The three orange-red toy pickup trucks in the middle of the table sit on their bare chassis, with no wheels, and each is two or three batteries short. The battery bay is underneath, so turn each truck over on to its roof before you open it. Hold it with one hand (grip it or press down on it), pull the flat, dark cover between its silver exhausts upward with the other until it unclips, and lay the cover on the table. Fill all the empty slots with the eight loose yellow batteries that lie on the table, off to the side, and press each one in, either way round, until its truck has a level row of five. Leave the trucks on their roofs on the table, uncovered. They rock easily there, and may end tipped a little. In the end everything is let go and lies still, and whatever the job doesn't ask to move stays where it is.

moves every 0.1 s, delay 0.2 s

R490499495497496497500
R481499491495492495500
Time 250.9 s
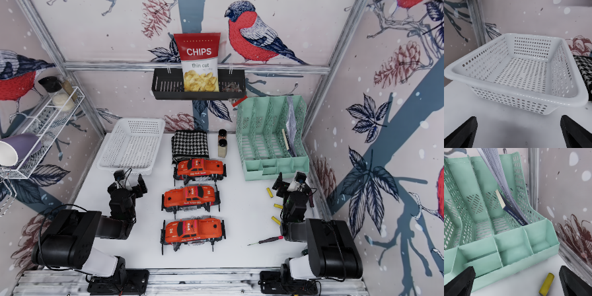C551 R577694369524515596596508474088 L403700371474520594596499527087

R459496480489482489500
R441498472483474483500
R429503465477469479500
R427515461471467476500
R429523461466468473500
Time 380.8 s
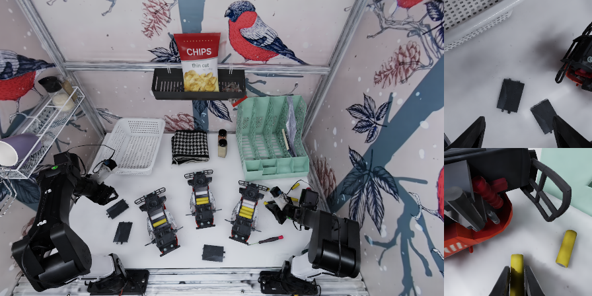C551 R558716349443561555568497573014 L395692347522592532586498449070

R456439463493472506500
R426456465492470507500
R406476474492471507500
R406483487495474506500
R414488502497479504500
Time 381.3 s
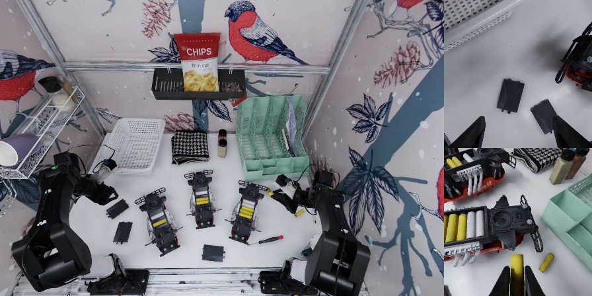C551 R549694344431562538544494590014 L395692347522592532586498449070

R418490513499482503500
R419493519501483502500
R418493521502483502500
R418493521503483502500
R419493519503483502500
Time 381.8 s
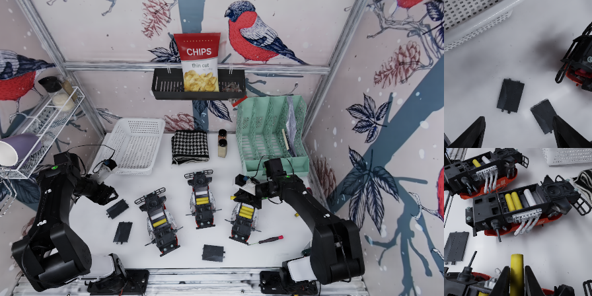C551 R509694342421561502504503600014 L395692347522592532586498449070

R432498515503485502500
R444504511503487502500
R469509508502493502500
R485510505502497502500
R495503504502499502500
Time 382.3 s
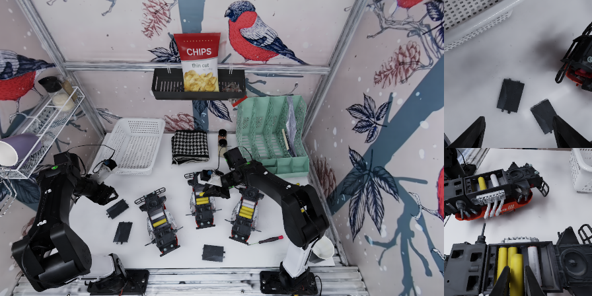C551 R484696346422561486483502599014 L395692347522592532586498449070

R497498503503499502500
R498498501
R499499501
hold
R499499501
hold
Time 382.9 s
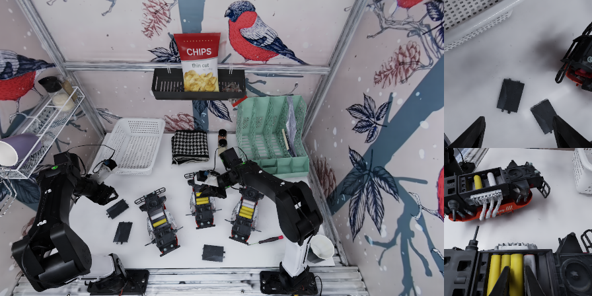C551 R482698347422561485482501598014 L395692347522592532586498449070

hold
hold
hold
hold
R500502499
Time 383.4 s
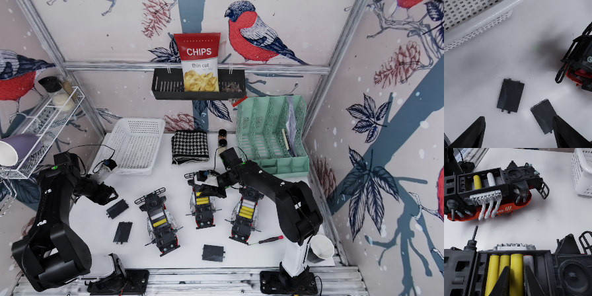C551 R481698348422560486481499598014 L395692347522592532586498449070

R500506499
R500506499499500501514
R501505498499500501508
R501499498
R501494498
R501494498501500488495
R501494498503500476495
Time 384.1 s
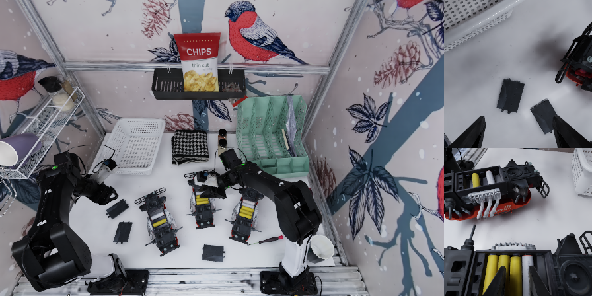C551 R481699348421560486481498598022 L395692347522592532586498449070

R500494499506500465500
R505501496506501458500
R514512494502503465490
R521517493499504475490
R524518494497504483495
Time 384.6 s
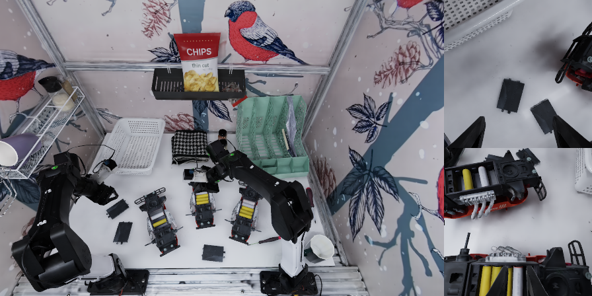C551 R476694349438578491478494597015 L395692347522592532586498449070

R518513497498503490500
R512510499498502493500
R510510499498502495500
R510516498498502494500
R511521498498502494500
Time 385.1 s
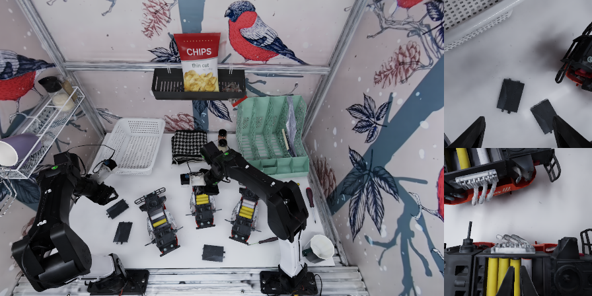C551 R479697347450586491479497598004 L395692347522592532586498449070

R514526496496502491500
R516527496496502490500
R516524497496502490500
R518527496496503488500
R518526496496503488500
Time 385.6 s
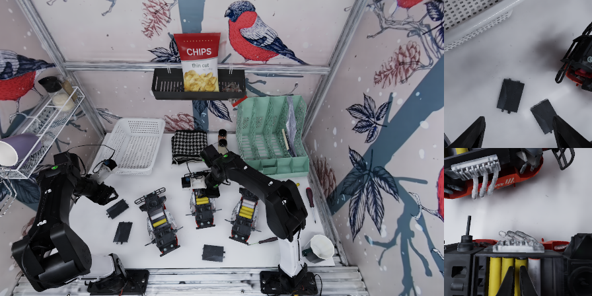C551 R480701346452587489479501598004 L395692347522592532586498449070

R518526496496502489500
R517526496496502489500
R517525496496502489500
R517525496496502489500
R517525496496502489500
R517525496496502489500
R517525496496502489500
R509509498498502494500
R501492500501501500500
R501483501
R503474502
R519465504501512498500
R536462504499522497500
R563470503497534496506
R583474507497542496506
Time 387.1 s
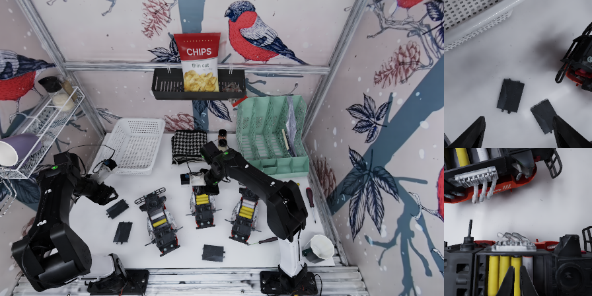C551 R481696347451587492483500599004 L395692347522592532586498449070

R593483510498547496516
R592488512498548497513
R589491513499547497520
R588492513499547497514
R588493512499547497520
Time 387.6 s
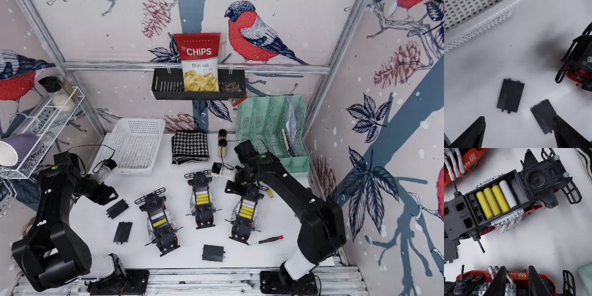C551 R515690350456589513537504593028 L395692347522592532586498449070

R589495510499547497514
R589500509499546497520
R589503508499546497514
R587512507499545497512
R586519507499546496506
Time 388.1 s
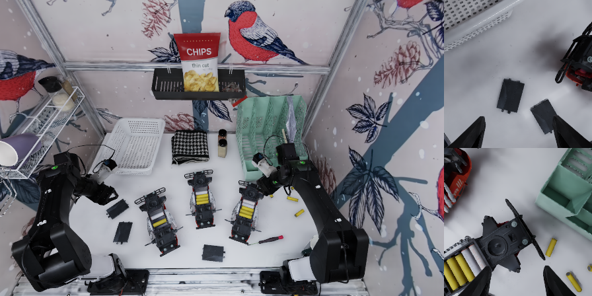C551 R549690355472591532582505557060 L395692347522592532586498449070

R578535507499546496500
R571547508500546496500
R557557509500543496500
R548557510501541495500
R534541512504533495500
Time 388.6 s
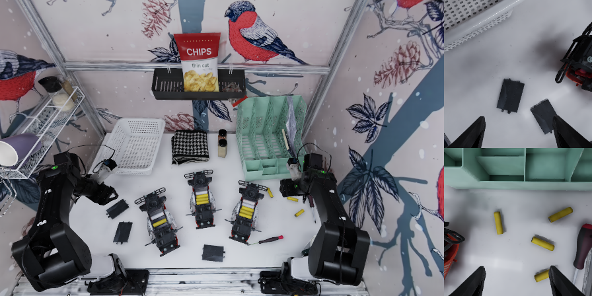C551 R577707355494594534600505505065 L395692347522592532586498449070

R525526513506526494500
R519508512507518495500
R515500509506512495500
R512497505504509496500
R509498502502506497500
